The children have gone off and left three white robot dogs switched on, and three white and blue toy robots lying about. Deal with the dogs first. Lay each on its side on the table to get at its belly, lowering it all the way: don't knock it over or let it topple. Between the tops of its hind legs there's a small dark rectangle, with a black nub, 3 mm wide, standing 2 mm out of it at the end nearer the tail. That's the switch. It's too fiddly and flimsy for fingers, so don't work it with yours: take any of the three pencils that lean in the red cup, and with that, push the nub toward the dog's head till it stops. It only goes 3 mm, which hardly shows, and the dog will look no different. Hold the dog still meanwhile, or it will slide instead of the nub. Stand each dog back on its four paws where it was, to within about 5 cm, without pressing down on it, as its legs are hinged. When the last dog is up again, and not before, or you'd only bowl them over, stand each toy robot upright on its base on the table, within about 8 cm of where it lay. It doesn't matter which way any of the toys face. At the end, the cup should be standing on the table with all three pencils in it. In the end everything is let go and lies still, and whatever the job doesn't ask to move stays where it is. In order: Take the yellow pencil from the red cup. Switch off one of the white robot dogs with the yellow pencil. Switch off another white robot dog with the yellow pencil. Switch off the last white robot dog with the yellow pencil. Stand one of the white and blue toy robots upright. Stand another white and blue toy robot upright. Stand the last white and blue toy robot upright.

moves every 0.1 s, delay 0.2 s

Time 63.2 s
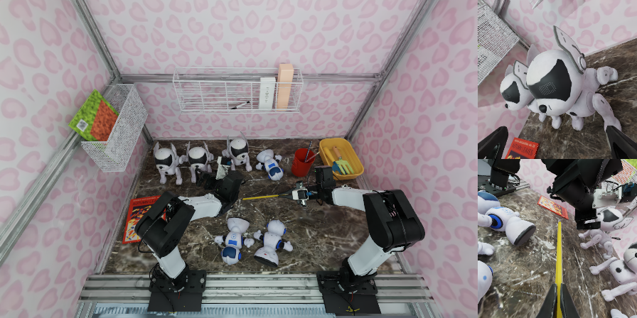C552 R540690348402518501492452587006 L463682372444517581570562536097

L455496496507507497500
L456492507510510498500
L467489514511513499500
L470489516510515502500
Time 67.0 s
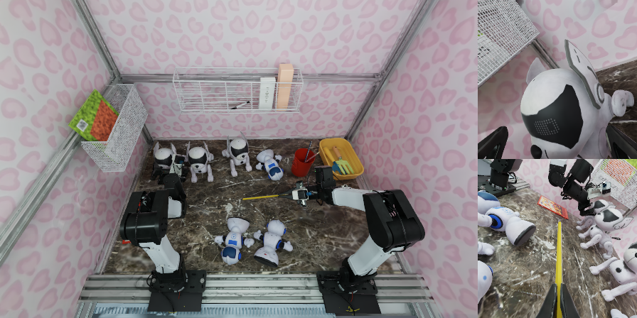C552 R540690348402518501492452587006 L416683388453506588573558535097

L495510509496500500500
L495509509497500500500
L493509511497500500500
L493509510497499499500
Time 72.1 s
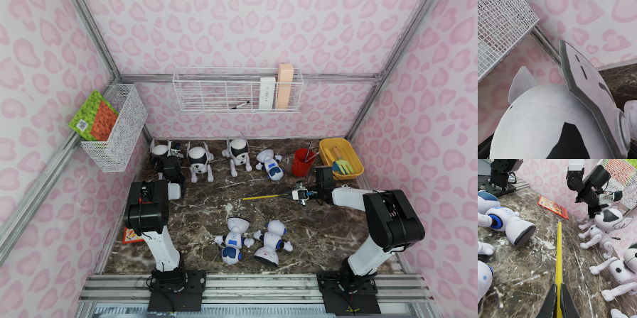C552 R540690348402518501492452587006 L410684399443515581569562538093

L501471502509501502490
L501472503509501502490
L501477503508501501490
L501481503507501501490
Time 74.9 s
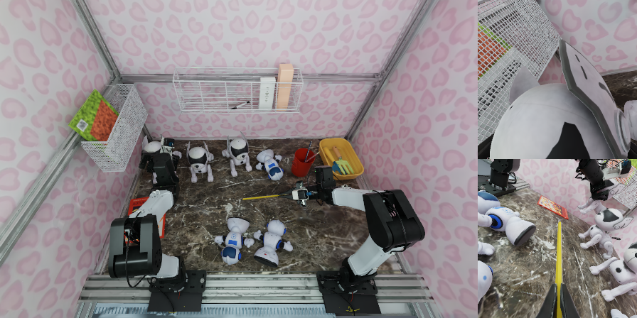C552 R540690348402518501492452587006 L413664383447521583574559532093

L509513463484503488490
L508509461486503486490
L508502455488503484490
L507497455491503480490
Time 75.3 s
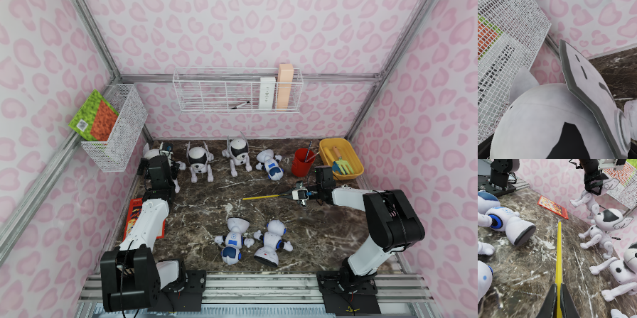C552 R540690348402518501492452587006 L417665372454536581581555521093

L508498458492503476490
L509507465492503473490
L511516470491504471490
L514521476490505470490
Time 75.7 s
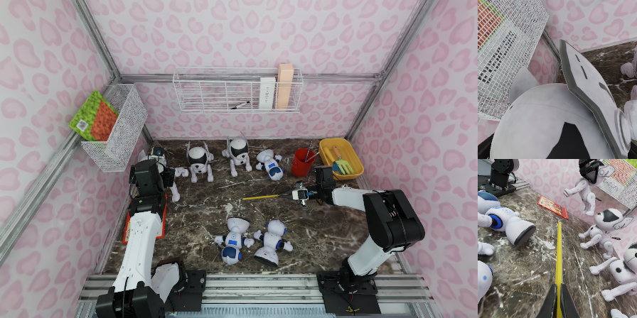C552 R540690348402518501492452587006 L417658360463544582590540519093

L515521480491505469490
L518518485493505469490
L519516488494505468490
L521517491495506468490
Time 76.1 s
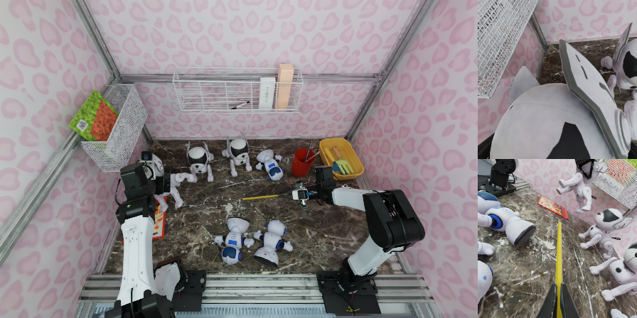C552 R540690348402518501492452587006 L418662354480557579598514515093

L523518493495506468490
L526520494495508468490
L529521496495509468490
L531524498495511468490
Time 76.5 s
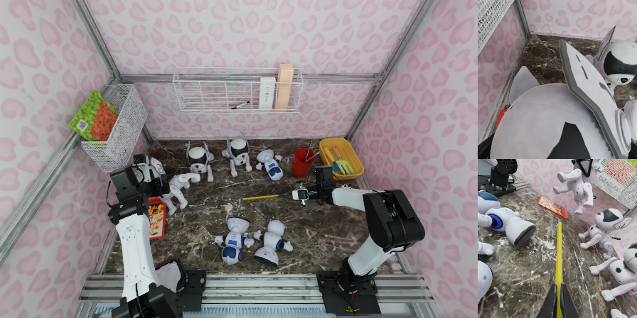C552 R540690348402518501492452587006 L421665353497561579599490511093

L534527499494512468490
L536533500494513468490
L538538501493514468490
L538542504493515469490
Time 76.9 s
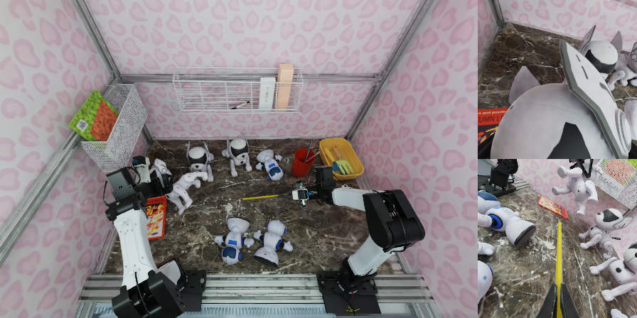C552 R540690348402518501492452587006 L427670355519561577595468502093

L537541507494515469490
L537541509494515470490
L538541508494515471490
L534530503495512476490
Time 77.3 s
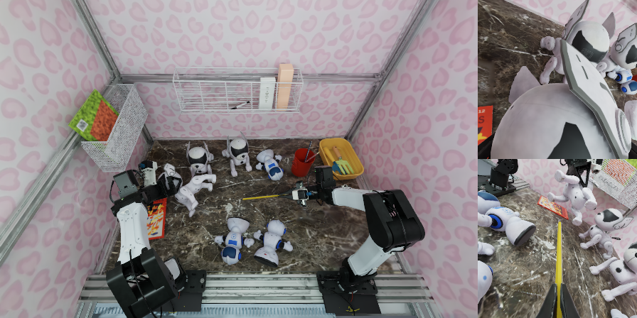C552 R540690348402518501492452587006 L432681358537559572587450496093

L531532499495511478490
L528535496495509480490
L526534494494508482490
L522539489492506484490
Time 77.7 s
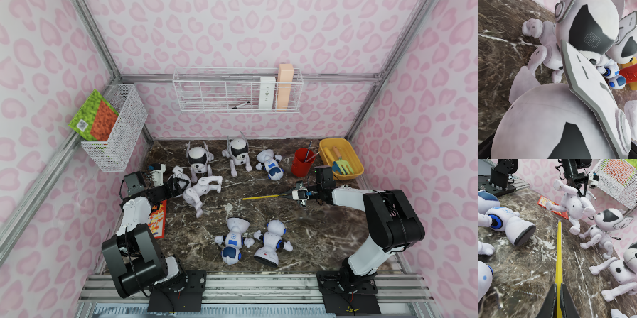C552 R540690348402518501492452587006 L438690363551554567579440489093

L519538487493505487490
L517535486493504488490
L517533484492504488490
R488507499 L518529483492504488490
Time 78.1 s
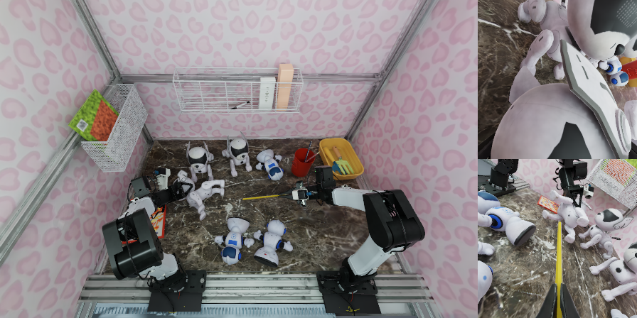C552 R540690348402518501492452587006 L439702363554554565576436489093

R476514499 L518528482491504487490
R465520499 L519523481491504487490
R462521503 L519516480491503487490
R475511508503504500495 L518514480492503489490
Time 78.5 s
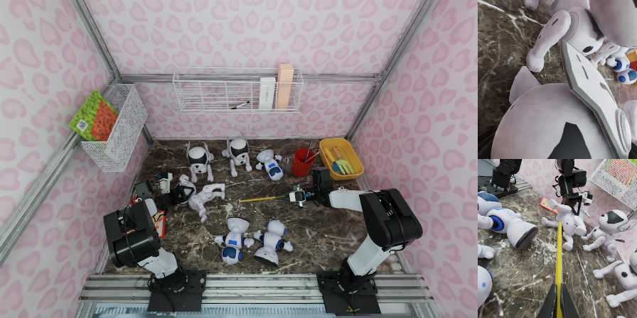C552 R534694345402519497489454588006 L440707363555553564575434490093

R478507511504505501495 L517514480491503490490
R479506511504505501495 L517513480491503490490
R477510507502503501495 L516513480491503490490
R483507506502503501495 L515512481491503491490
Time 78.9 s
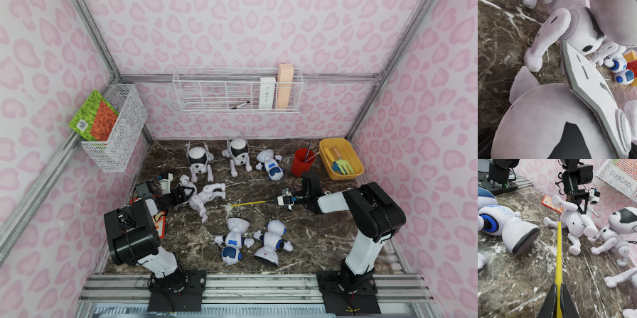C552 R524699345402519498489454588006 L441707362557552564573433490093

R487504507503503501495 L512510485492503493490
R488502509503504501495 L508506490495502495490
R487504507502503500495 L505503494497501497490
R488504507502503500495 L503502496497500497490
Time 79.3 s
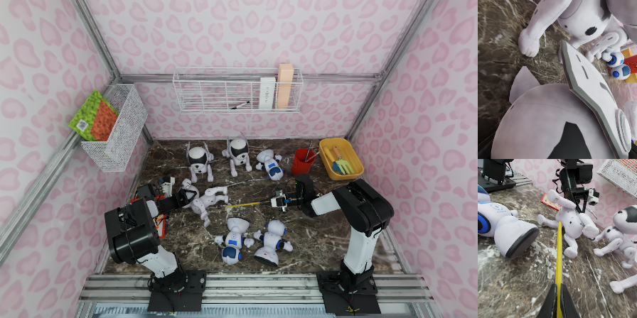C552 R521701345402519498489453588006 L443710359560552560570429491093

R489502508503503501495 L502502497497500498490
R489501508503502501495 L501502498
R489501508503502501495 L501502498
R489501508503502501495
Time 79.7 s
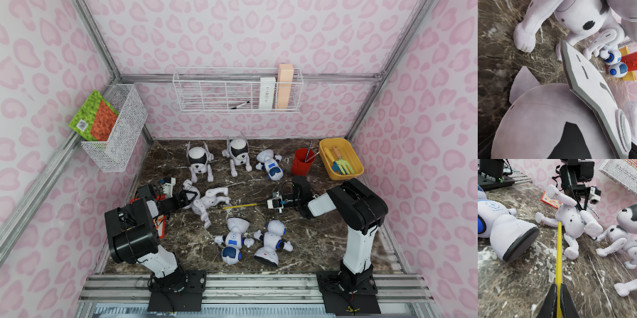C552 R518704345402520499489454588006 L444710358562551559568428491093

R492500508503502501495
R494499507502502501495
R496498507502502501495
R496498507502502501495
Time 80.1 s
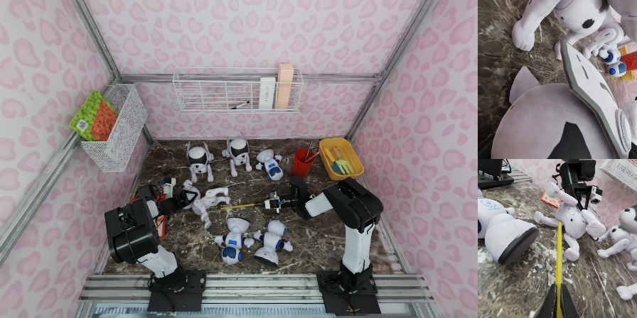C552 R516704345402520499489454588006 L444710358562551559568427491093

R496498507503502501495
R497498507503502501495
R497498505
R499499503
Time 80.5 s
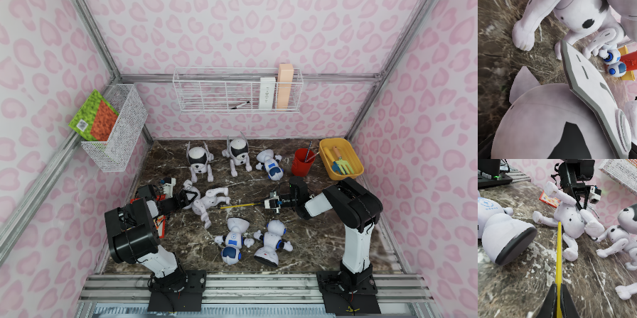C552 R515704346402519500490453588006 L444710358562551559568427491093

hold
hold
hold
hold
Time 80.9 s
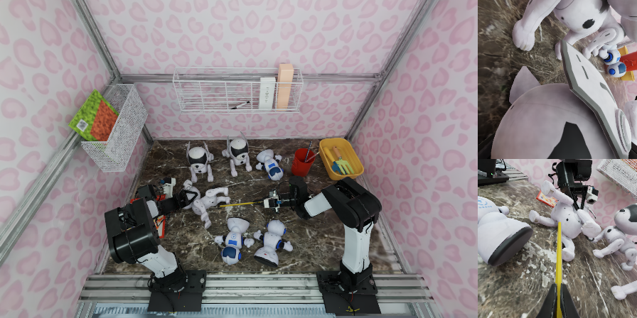C552 R515704347402519501492451587006 L444710358562551559568427492093

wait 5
R497498505499498500495
R495497510499496500495
R495497511499495500495
R497500507498494499495
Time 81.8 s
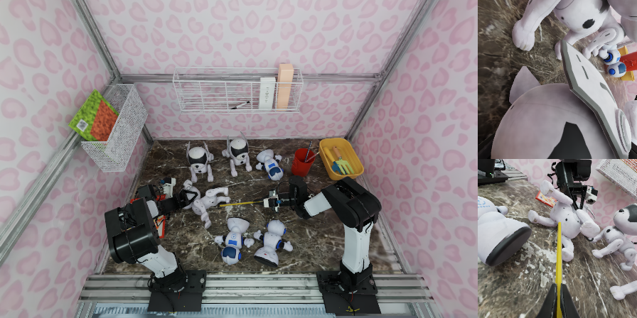C552 R514703349402519501492451587006 L444710358562551559568427492093

R498503502497494499495
R498503501497494499495
R499503500498495499495
R499502499498496499495
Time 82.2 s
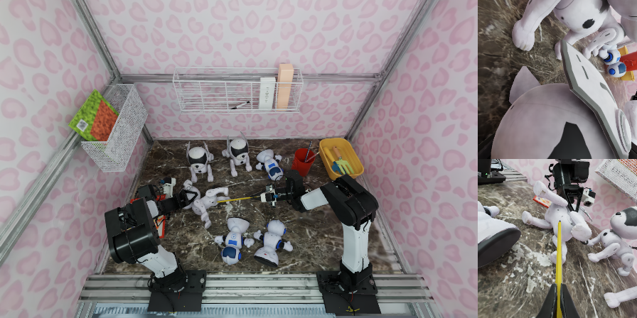C552 R511702352402519497488451586006 L444710358562551559568427492093

R497502499498497500495
R498503498498497500495
R500503498
R501501496
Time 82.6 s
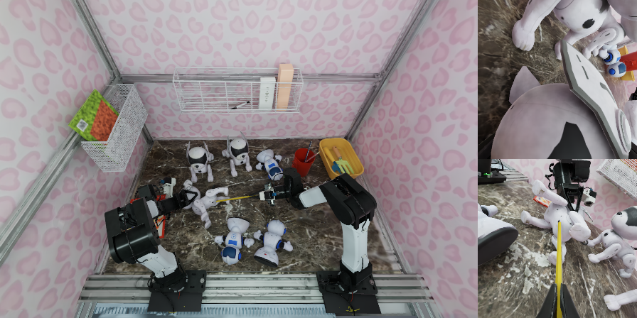C552 R511702353402519496487451586006 L444710358562551559568427492093

R501500496
R501500496
R501500497
R501500498
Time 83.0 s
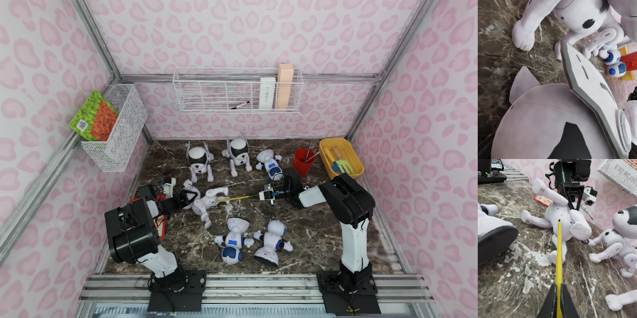C552 R511703353402519495486452587006 L444710358562551559568427492093

hold
hold
hold
hold
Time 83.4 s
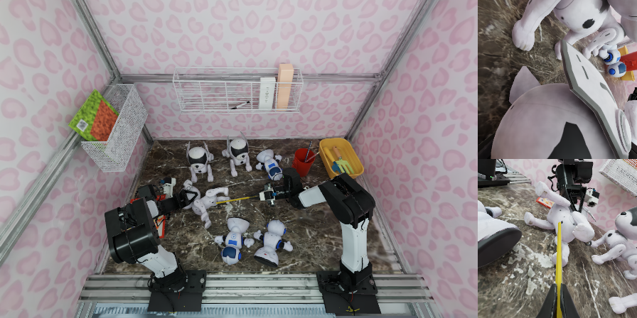C552 R511703352402519493485453587006 L444710358562551559568427492093

hold
R498499502
R497500503
R495500504
R495502504
R495502503
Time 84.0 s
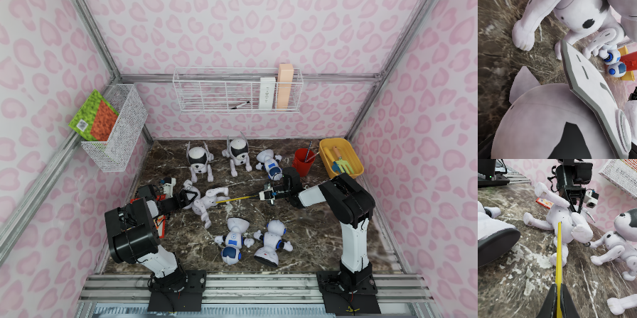C552 R510702353402518493485452586006 L444710358562551559568427492093

R494502502
R495502501
R496503500
R497503499
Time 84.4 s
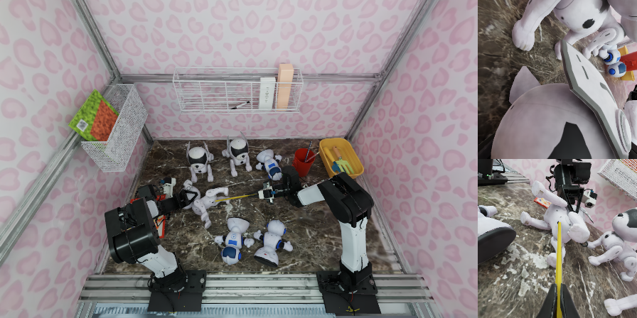C552 R509702354402518493485451586006 L444710358562551559568427492093

R497503499
R497503499
R498503499
R498502500
R499502501
R500501502
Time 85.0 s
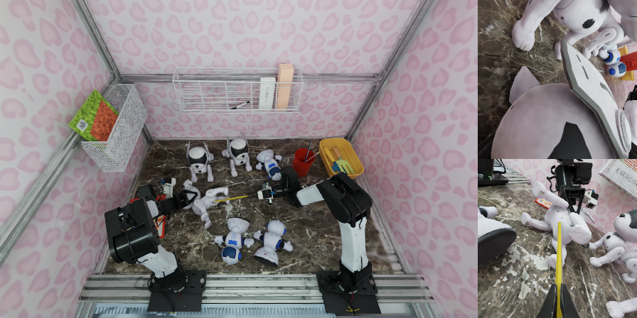C552 R509702354402518493484452586006 L444710358562551559568427492093

hold
R498501501
R497501500
R495501500
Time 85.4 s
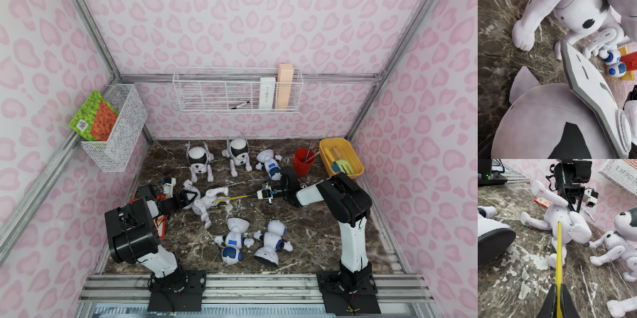C552 R508702354402519493485452587006 L444710358562551559568427492093

R495500501
R494499502
R491498501
R488497500 L501500500
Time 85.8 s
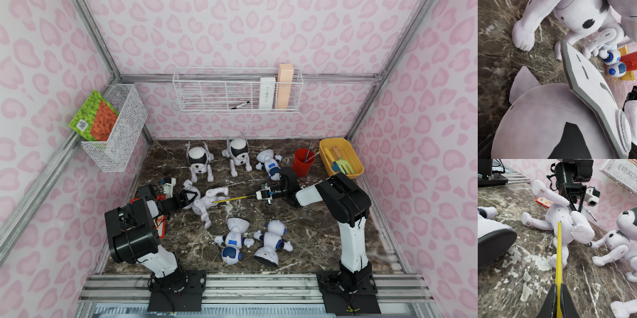C552 R508703354402519493485454587006 L444710358562551559568427492093

R485495498 L504500499
R483494496 L505500499
R482493495503500501495 L508500497
R482492494504499501495 L510500496499501497490
